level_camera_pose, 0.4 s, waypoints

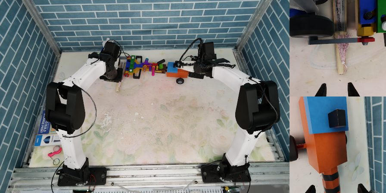R 238 723 602, -11 77 62, 16 -60 78, 55. L -165 734 546, -1 93 36, 99 5 -12, 30. Camera 833, -1 86 51, 100 1 0
R559681400489577562516440578055 L459684386499593536599505488030

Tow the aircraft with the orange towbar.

R562680402495571571506430571055 L460689385506594533599499486030
